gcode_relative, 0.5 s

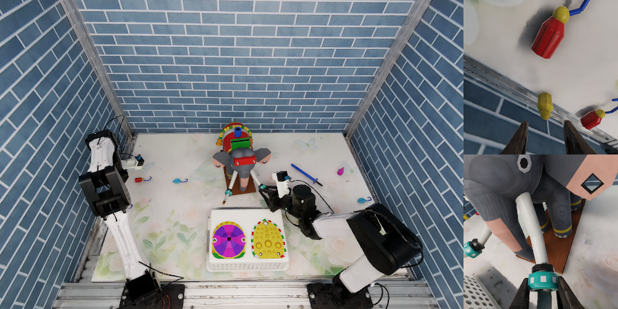R 347 -81 101, 70 64 -32, 58 -76 -28, 26. L 406 524 60, -11 14 -98, -77 -64 0, 38. Camera -123 63 882, 64 -2 -77, -1 -100 1

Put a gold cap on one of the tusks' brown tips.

T1 G91 G1 X-0.7 Y-1.9 Z1.2 A0.1 B-0.2 C-0.1 S37.1
T2 G91 G1 X-7.2 Y13.7 Z-41.8 A-1.3 B-1.3 C12.7 S36.9
